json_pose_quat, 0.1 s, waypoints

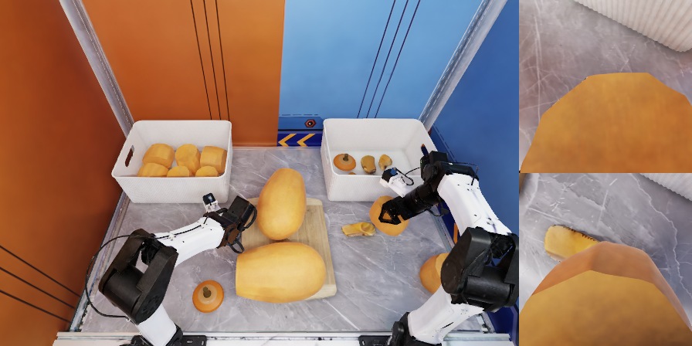R 339 -344 134, 20 23 -95, 46 -88 -11, 89. L 339 201 55, 55 32 -77, 49 -87 -1, 93. Camera -129 57 873, 65 1 -76, 0 -100 -1
{"right": {"position": [0.339, -0.344, 0.134], "rotation": [0.089, -0.961, -0.229, -0.125], "gripper": 0.089}, "left": {"position": [0.339, 0.201, 0.055], "rotation": [0.090, -0.910, -0.238, -0.327], "gripper": 0.093}}

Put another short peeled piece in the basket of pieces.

{"right": {"position": [0.346, -0.325, 0.178], "rotation": [0.047, -0.960, -0.220, -0.164], "gripper": 0.058}, "left": {"position": [0.340, 0.201, 0.055], "rotation": [0.090, -0.910, -0.238, -0.328]}}
